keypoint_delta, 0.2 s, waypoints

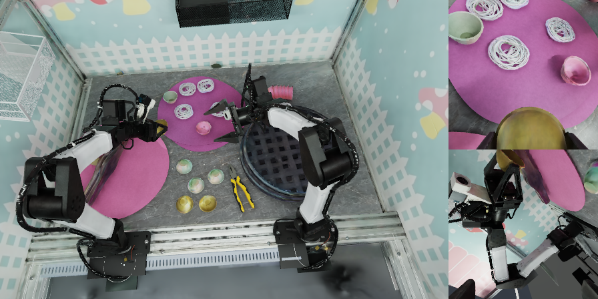R -52 714 453, -95 21 -21, 30 72 -62, 91. L -257 799 510, 54 66 53, 82 -25 -52, 57. Camera 899, -2 89 46, 100 2 0

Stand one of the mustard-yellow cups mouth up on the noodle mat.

R494499486499492493505492482 L541455449501418562521427542
